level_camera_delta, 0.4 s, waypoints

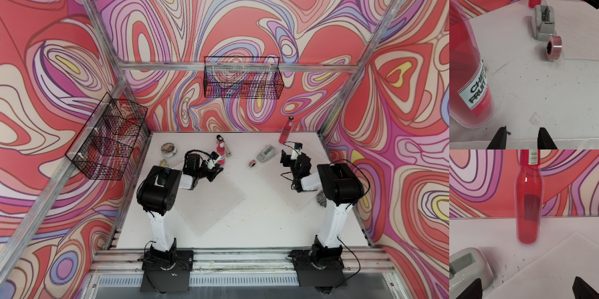R 367 790 638, 3 20 98, 100 0 -3, 78. L -20 816 548, 74 42 53, 60 -4 -80, 27. Camera 883, 1 77 64, 100 -1 0

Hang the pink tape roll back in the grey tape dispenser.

R500500500500500500501 L643481533510496494510
